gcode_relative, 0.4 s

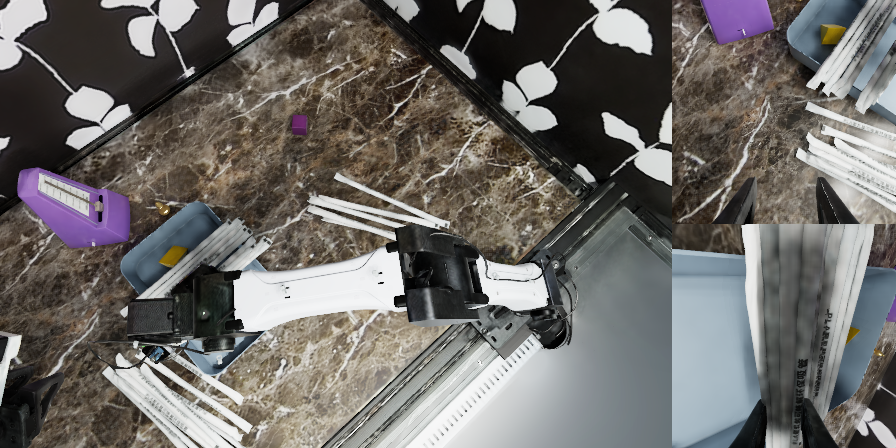R 353 99 69, 47 2 -88, 88 6 47, 27. L 384 345 141, 34 -45 -82, -78 -62 1, 43. Camera 138 13 781, 22 -20 -96, -65 -76 0

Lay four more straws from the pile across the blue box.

T1 G91 G1 X1.3 Y2.4 Z0.4 A0.1 B-0.1 C0.0 S25.1
T2 G91 G1 X0.0 Y0.0 Z0.0 A0.0 B0.0 C0.0 S43.2
